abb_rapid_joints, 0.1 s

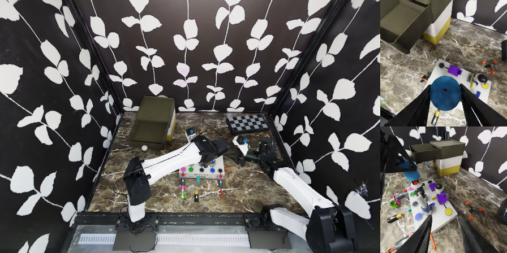R joints 9 64 35 -5 -44 -26, 291 -144 191, 49 77 -40, 84 -54 0, 50. L joints -61 105 99 -79 -41 -82, 273 48 216, 59 26 -76, 40 -92 0, 53. Camera -118 68 886, 63 -1 -77, 0 -100 1
T_ROB_R: MoveAbsJ [9.2,64.1,35.0,-4.9,-44.1,-25.8], vmax, fine, tool0;
T_ROB_R: g_MoveTo 49.8;
T_ROB_L: MoveAbsJ [-60.5,105.2,99.1,-78.5,-40.8,-81.9], vmax, fine, tool0;
T_ROB_L: g_MoveTo 53.2;

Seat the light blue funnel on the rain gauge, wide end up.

T_ROB_R: MoveAbsJ [9.2,64.1,35.0,-5.0,-44.1,-25.8], vmax, fine, tool0;
T_ROB_R: g_MoveTo 50.9;
T_ROB_L: MoveAbsJ [-60.3,103.9,94.6,-74.2,-40.0,-82.3], vmax, fine, tool0;
T_ROB_L: g_MoveTo 42.8;
